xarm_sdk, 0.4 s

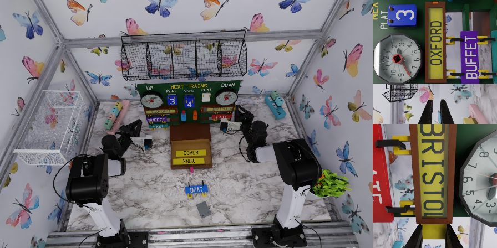R 518 -206 171, 97 23 0, 0 -2 100, 29. L 463 250 171, 88 -47 -1, -1 0 -100, 9. Camera -89 36 945, 57 0 -82, -3 -100 -2
right.set_servo_cartesian([517.6, -205.9, 170.6, 90.1, -0.9, 103.2])
right.set_gripper_position(262)
left.set_servo_cartesian([462.6, 250.3, 171.4, -90.4, 0.0, -118.2])
left.set_gripper_position(83)

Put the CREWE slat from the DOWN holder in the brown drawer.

right.set_servo_cartesian([516.5, -250.9, 170.6, 90.2, -0.6, 103.4])
right.set_gripper_position(160)
left.set_servo_cartesian([462.4, 250.3, 171.2, -90.4, 0.0, -118.2])
left.set_gripper_position(76)
